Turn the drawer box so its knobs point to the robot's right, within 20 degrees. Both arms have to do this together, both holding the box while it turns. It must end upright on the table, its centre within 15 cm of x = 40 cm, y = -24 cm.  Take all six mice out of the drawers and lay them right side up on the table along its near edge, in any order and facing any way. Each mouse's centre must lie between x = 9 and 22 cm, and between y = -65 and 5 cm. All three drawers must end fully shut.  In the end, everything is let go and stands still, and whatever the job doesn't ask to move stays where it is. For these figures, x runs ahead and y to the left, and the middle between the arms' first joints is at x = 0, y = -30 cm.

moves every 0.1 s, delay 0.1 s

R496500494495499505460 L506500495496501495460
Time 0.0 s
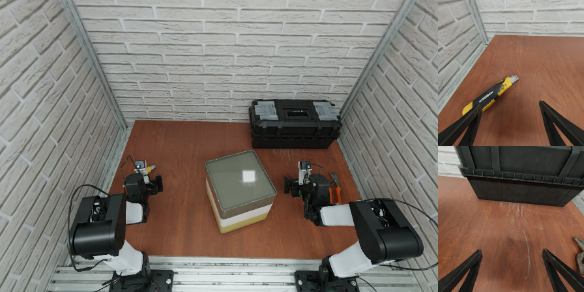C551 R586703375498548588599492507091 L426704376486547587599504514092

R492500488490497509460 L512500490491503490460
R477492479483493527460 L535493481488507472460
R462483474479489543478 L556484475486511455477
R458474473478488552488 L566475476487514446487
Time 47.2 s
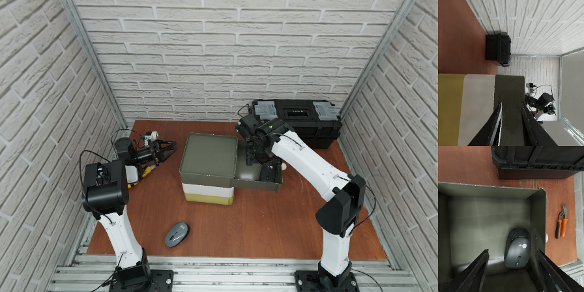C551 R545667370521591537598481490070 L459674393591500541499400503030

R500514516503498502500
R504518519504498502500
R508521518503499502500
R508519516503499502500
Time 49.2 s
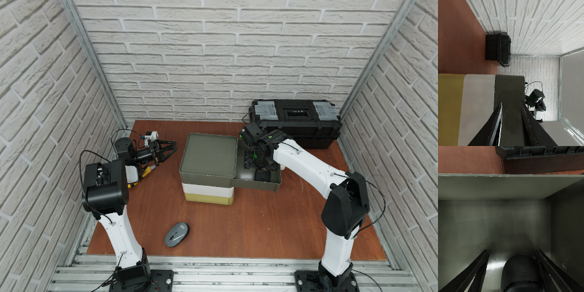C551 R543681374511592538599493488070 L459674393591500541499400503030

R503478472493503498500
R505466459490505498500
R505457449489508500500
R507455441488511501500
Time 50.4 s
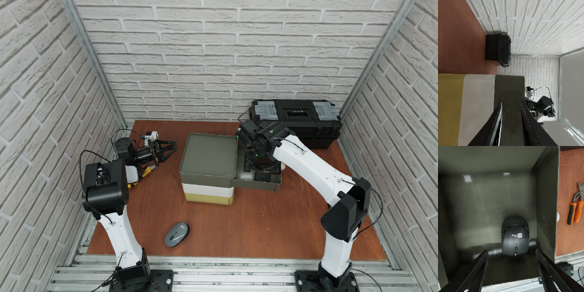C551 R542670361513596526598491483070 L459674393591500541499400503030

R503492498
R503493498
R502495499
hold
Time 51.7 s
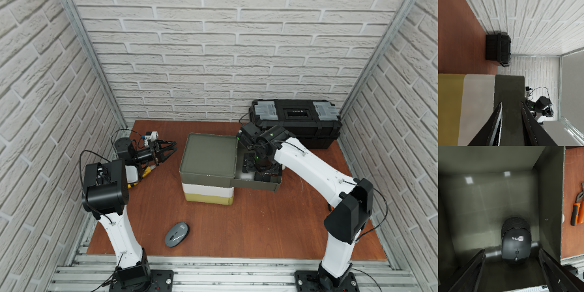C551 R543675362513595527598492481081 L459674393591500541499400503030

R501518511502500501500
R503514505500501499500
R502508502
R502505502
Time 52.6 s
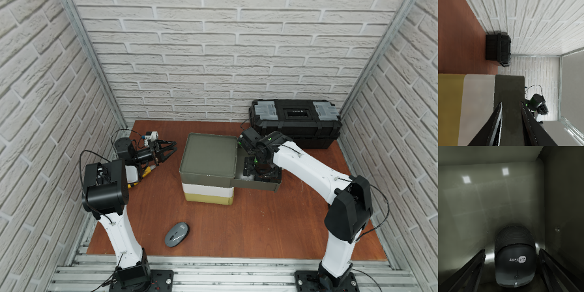C551 R544680363514595527598491481081 L459674393591500541499400503030

R501502502
R501502502
hold
hold
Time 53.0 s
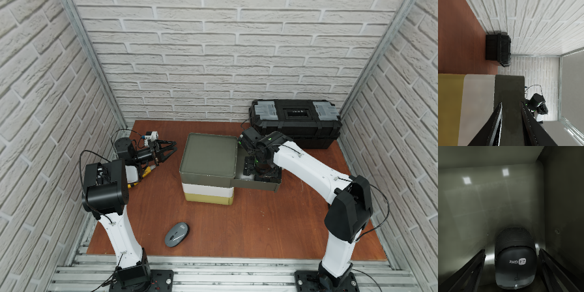C551 R544681363514595527598492480081 L459674393591500541499400503030

hold
hold
R500501499499499500460
R500500499499500500460
R501500498499500500479
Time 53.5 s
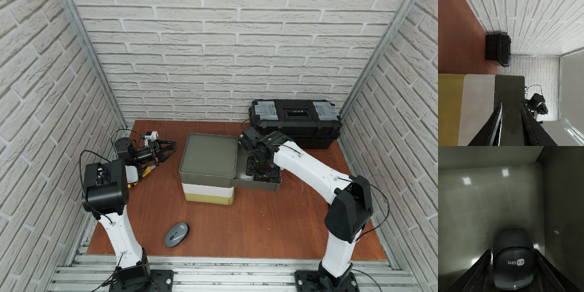C551 R544681364514595527598492480059 L459674393591500541499400503030

R501500497498499499483
R502495496497499498483
R503490496496499498483
R503475499495499497490
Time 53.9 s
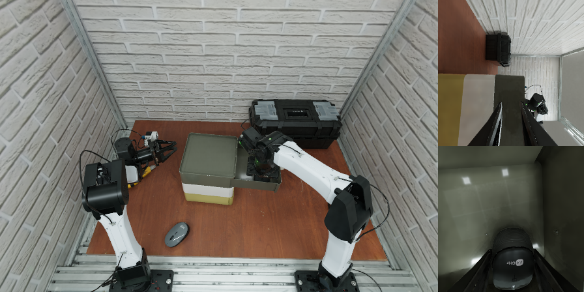C551 R545680363514595527598491480059 L459674393591500541499400503030

R503463501493499496490
R494450511504499504490
R487445517515499512490
R493446488515499513490
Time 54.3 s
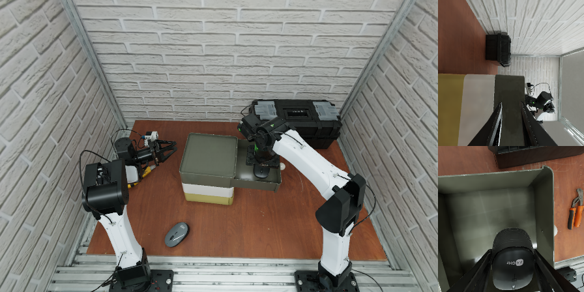C551 R542667368512594531598494480059 L459674393591500541499400503030

R498442462514498513490
R501440438512497512490
R499444425509496511490
R485470429504495509490
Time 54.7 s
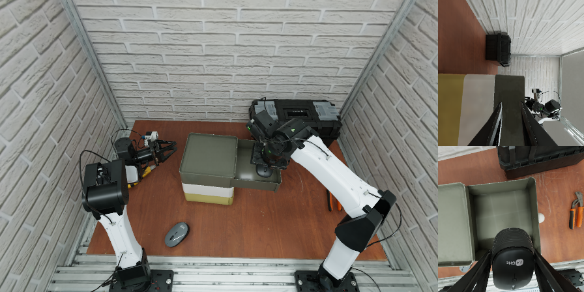C551 R542650354499590543599508485059 L459674393591500541499400503030

R473495437500495507490
R462526454494495499490
R456543468491495493490
R454551482491496489490
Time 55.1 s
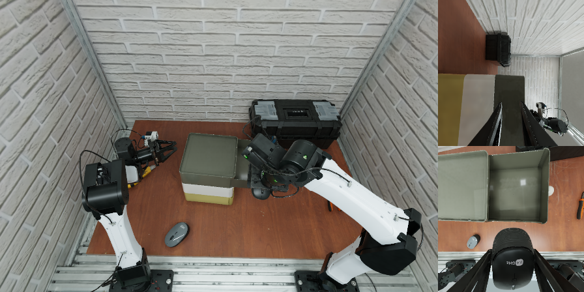C551 R532653336494592540599509495059 L459674393591500541499400503030

R451557487491496487490
R448556489494495491490
R445552490498495496490
R443548491501495502490
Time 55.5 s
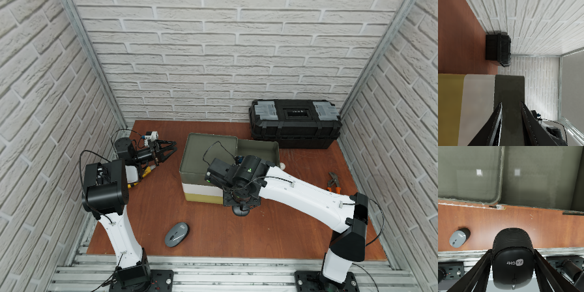C551 R516673332506595530600493502059 L459674393591500541499400503030

R442549491502495505490
R445553489502495504490
R446556488502494504490
R448556487501494503490
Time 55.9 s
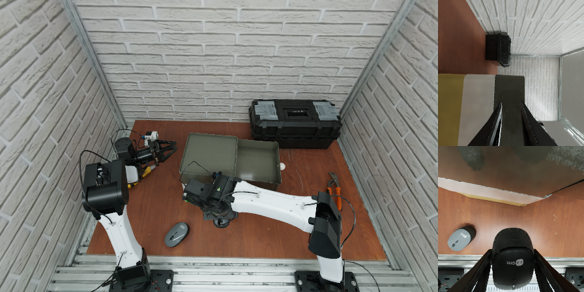C551 R501690328503595531599494509059 L459674393591500541499400503030

R450556486501494502490
R459551490501496503490
R465545492502497504490
R476533496502498504490
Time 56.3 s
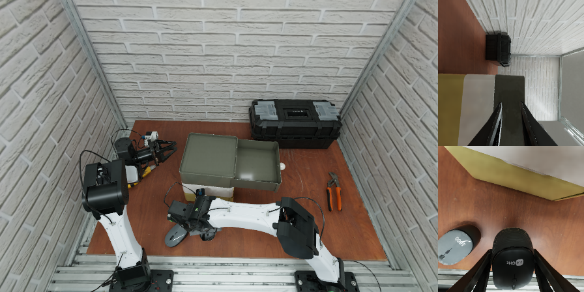C551 R489709325502595531598493516059 L459674393591500541499400503030

R485529497501499503490
R497524496500500499490
R505519494499500496490
R505512494499500496490
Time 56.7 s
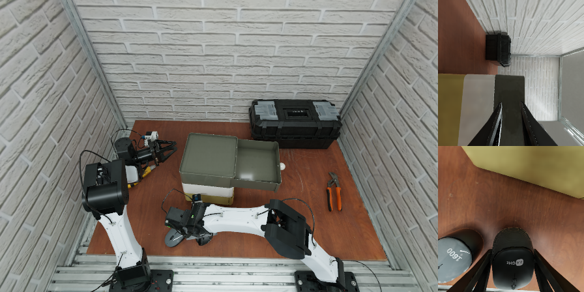C551 R487716325502595531598493516059 L459674393591500541499400503030

R503508495
R501506495
R501506495
R501506496
R501506496
R500505496
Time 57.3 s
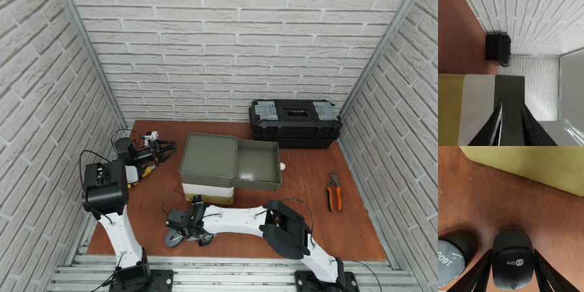C551 R488718324503595530598492516059 L459674393591500541499400503030

R500502497
hold
hold
hold
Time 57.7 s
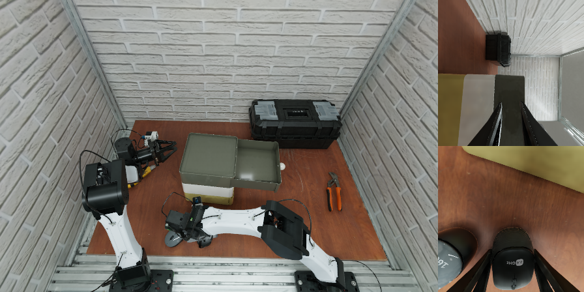C551 R488718323503595531598491516059 L459674393591500541499400503030

hold
R500499499500500500515
R501499499500500500515
R502498499500500499512
R503498499
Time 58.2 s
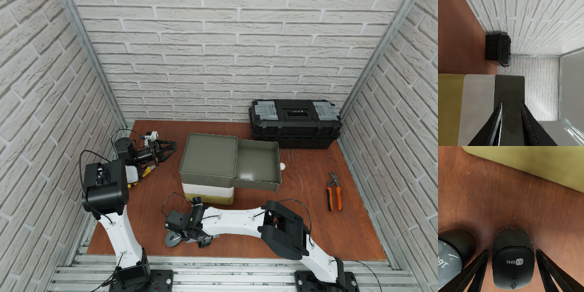C551 R488718323503595531598491516072 L459674393591500541499400503030

R506492497499501498500
R507485494499501497500
R510468490500499496500
R510452487500498497500
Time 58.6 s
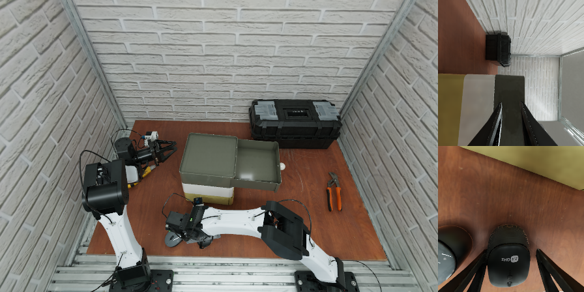C551 R490717322507595529598488516072 L459674393591500541499400503030

R515440498505492504500
R520431512509487512500
R539433523510483513500
R547440528510480513500
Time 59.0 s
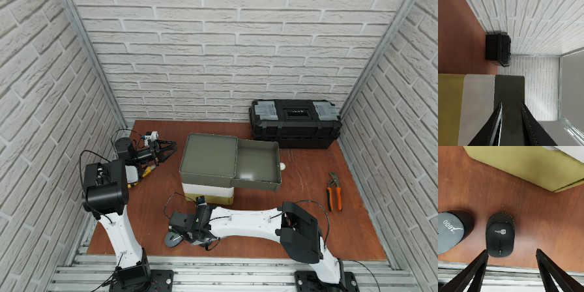C551 R497702320500594533596491525072 L459674393591500541499400503030

R556451531509480510500
R559458528509479507500
R559460523508478507500
R559460520507476507500
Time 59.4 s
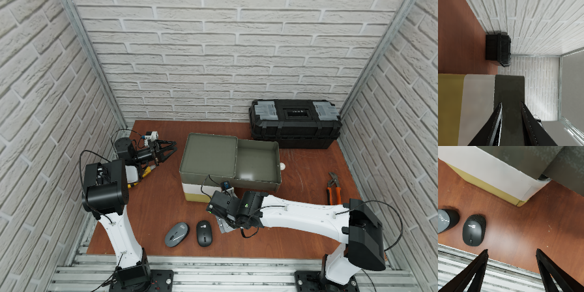C551 R521689328490591539592493538072 L459674393591500541499400503030

R560462517506475506500
R559464514505473506500
R556466511505471506500
R555467508505470507500
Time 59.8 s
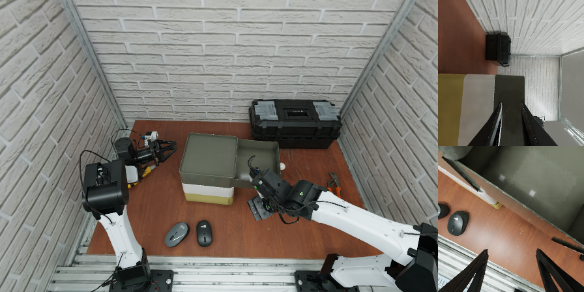C551 R544677336479588543586496550072 L459674393591500541499400503030

R551466507506469509500
R548465506508467510500
R543460510512465513500
R538452515517462516500
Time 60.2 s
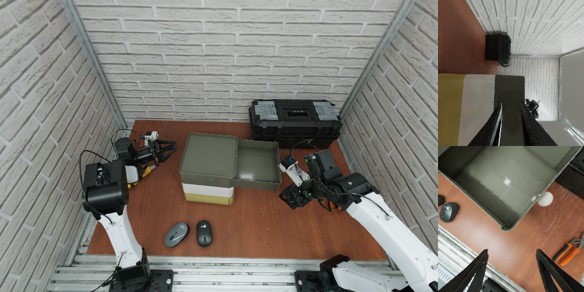C551 R568669342468585541579500561072 L459674393591500541499400503030

R522459529525456521500
R506471540532450525500
R483494542530448529500
R470505541528451532500
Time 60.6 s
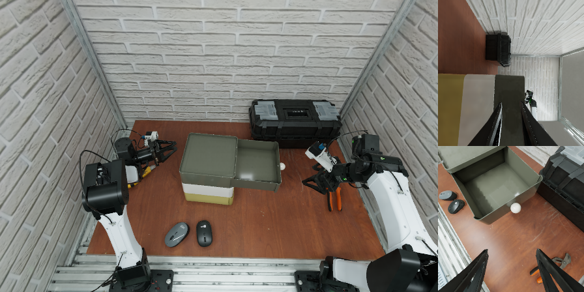C551 R580666355440571536555504583072 L459674393591500541499400503030

R461508536524454534500
R461508533520458535500
R467507526514472525500
R475507518507486515500
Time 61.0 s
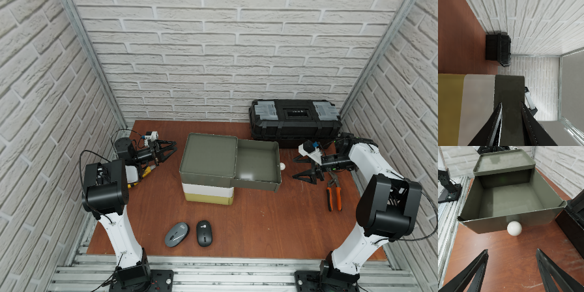C551 R571679369413549510514505599072 L459674393591500541499400503030

R485494506505496509500
R492485505505500507500
R495485505505501507500
R496485504504501507500
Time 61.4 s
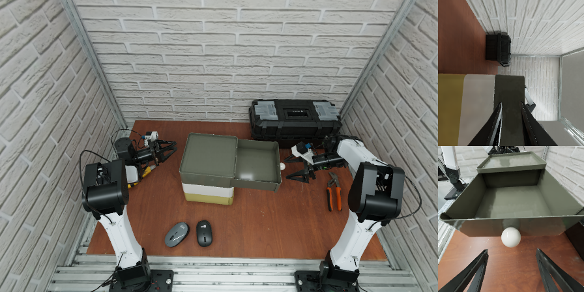C551 R568681369412547507510504599072 L459674393591500541499400503030

R496485503503501507500
R496485503503501508500
R496486502503501507500
R497488501502501505500
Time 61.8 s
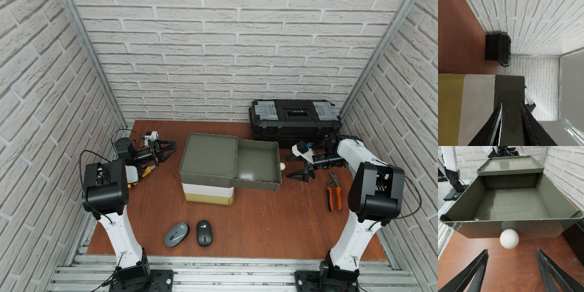C551 R567679370411544508510503599072 L459674393591500541499400503030

R498492500501500503500
R500494500
R500496499
hold
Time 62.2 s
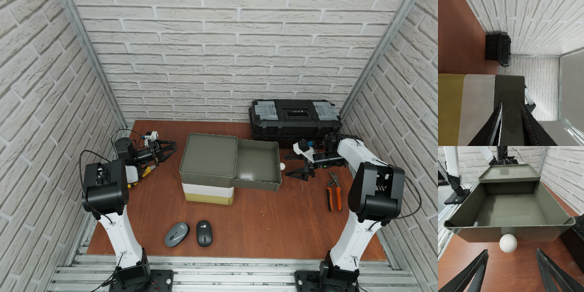C551 R567677370409541509510502599072 L459674393591500541499400503030

hold
hold
hold
R497501503500501500500
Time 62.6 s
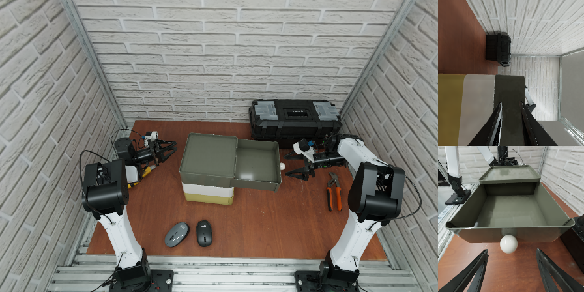C551 R567677370409541508510502599072 L459674393591500541499400503030

R493501506501502500500
R482501510501503500500
R471500512501503500500
R458497515501504500500
R451496519502505500500
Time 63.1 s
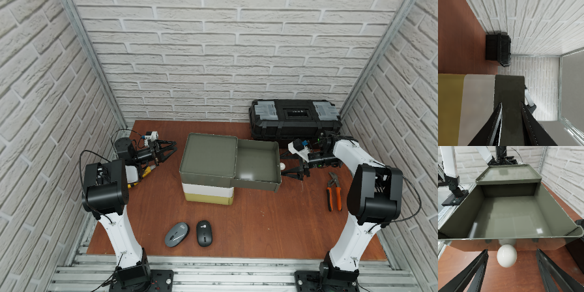C551 R559677372410542509511502599072 L459674393591500541499400503030

R446496520502506500500
R444496520502506499500
R444497520502506499500
R444497520503507499500
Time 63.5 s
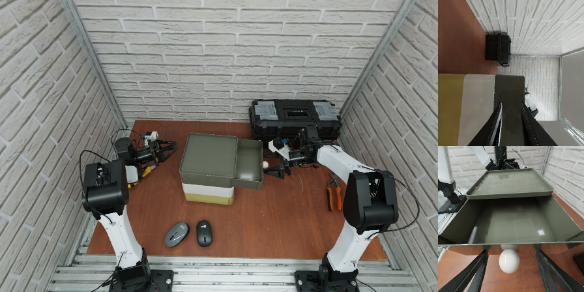C551 R540677373409542508511504599072 L459674393591500541499400503030

R448498518503506499500
R451499516503506500500
R460500514503505500500
R467503513502504500500
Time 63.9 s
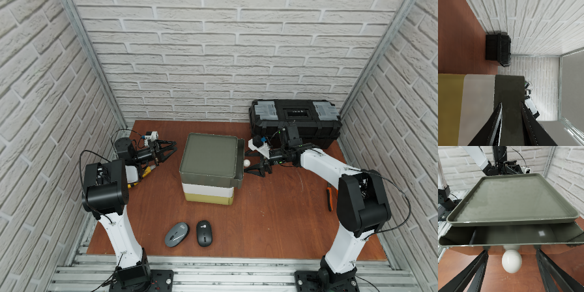C551 R524675374410542508511503599072 L459674393591500541499400503030

R476506512502503500500
R481508511501502499500
R487506509502501499500
R490504507503499500500
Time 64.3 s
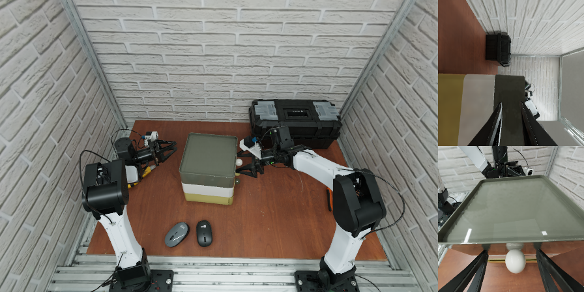C551 R520677373410542508511505599072 L459674393591500541499400503030

R496504504504498500500
R502504501504497501500
R514508502507496503500
R526511503510497505500
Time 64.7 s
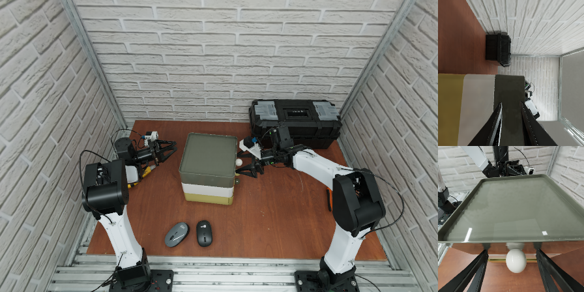C551 R520677373409542506508504600072 L459674393591500541499400503030

R523526508509499508500
R515537514509502509500
R495537517508504508500
R481538518505505505500
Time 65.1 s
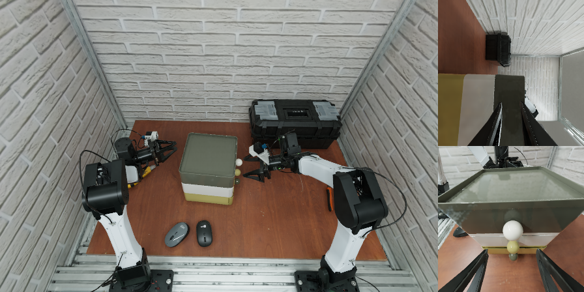C551 R528687374407537509510502599072 L459674393591500541499400503030

R478526510502503502500
R478516504501500500500
R487509504
R494509506502502499500
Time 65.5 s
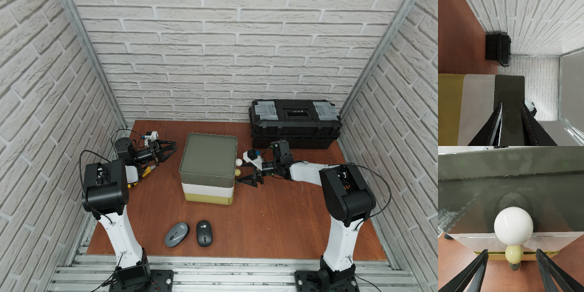C551 R522693373406535506508504600072 L459674393591500541499400503030

R498508509502503499500
R498507509503503499500
R498508509502503499500
R498508509502503499500
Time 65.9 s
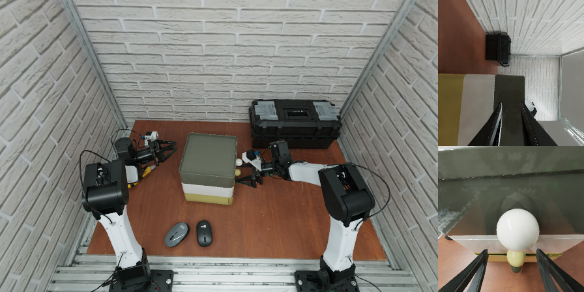C551 R521693373406535507508504600072 L459674393591500541499400503030

R498507508502503499500
R499503505502502499500
R499500503
hold
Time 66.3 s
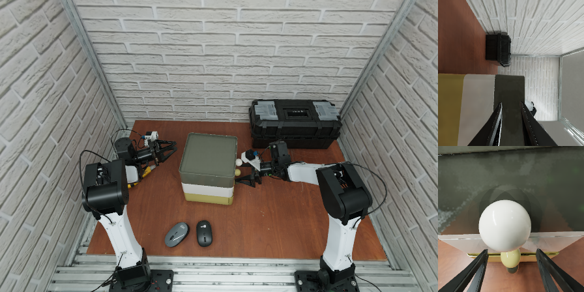C551 R521695375407536509511502599072 L459674393591500541499400503030

hold
hold
hold
R498499499500501500460
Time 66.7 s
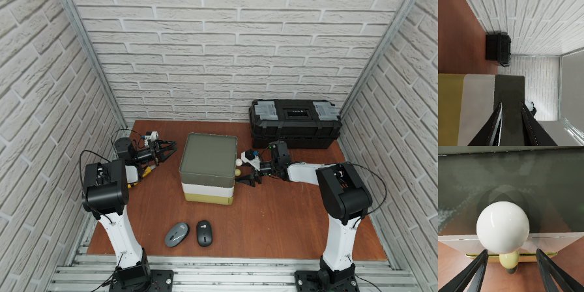C551 R521695375407536510511502599072 L459674393591500541499400503030

R496498500500502500460
R497499498500501500460
R499500497500500500477
R502500498501500500483
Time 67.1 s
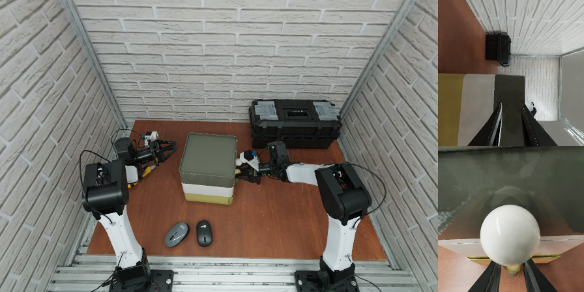C551 R520695374407536510511503599029 L459674393591500541499400503030

R501500497500499500483
R509500493500498500483
R517500490500496501490
R536501484500495501490
R551501478499494502490
